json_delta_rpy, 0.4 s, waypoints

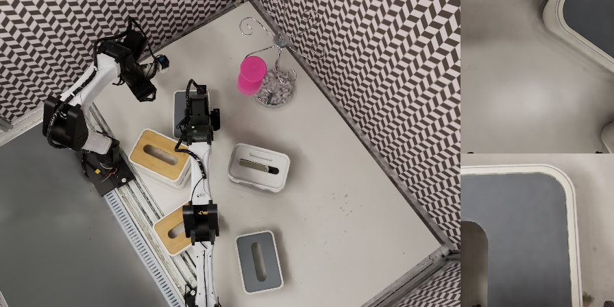R 340 248 55, 32 48 -82, 83 -55 0, 68. L 222 395 123, 16 -14 -98, 0 -99 15, 68. Camera 139 -219 1380, 15 22 -96, 83 -56 0

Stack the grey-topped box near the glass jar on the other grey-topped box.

{"right": {"position": {"x": -1.0, "y": 2.0, "z": -3.6}, "rotation": {"roll": 0.7, "pitch": -0.6, "yaw": 0.2}, "grip": 0.74}, "left": {"position": {"x": 0.4, "y": 0.2, "z": 0.4}, "rotation": {"roll": 0.3, "pitch": 0.1, "yaw": -0.6}, "grip": 0.72}}
